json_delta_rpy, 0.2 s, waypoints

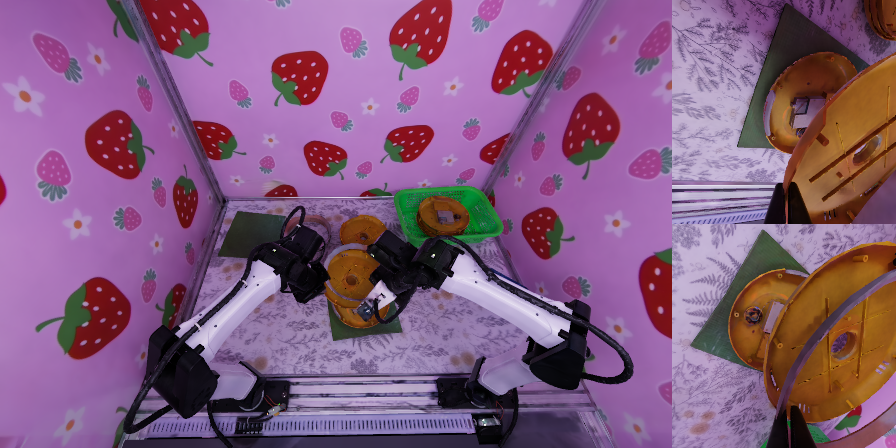R 208 -43 213, 24 24 -94, 66 67 34, 3. L 229 113 172, 15 -37 -92, 47 -79 40, 2. Camera -118 77 874, 64 -1 -77, -1 -100 0

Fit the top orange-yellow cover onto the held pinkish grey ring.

{"right": {"rotation": {"roll": -0.1, "pitch": 0.0, "yaw": 0.1}, "grip": 0.01}, "left": {"position": {"x": -2.8, "y": -5.3, "z": 1.6}, "rotation": {"roll": -2.1, "pitch": -0.2, "yaw": -0.5}, "grip": 0.00}}
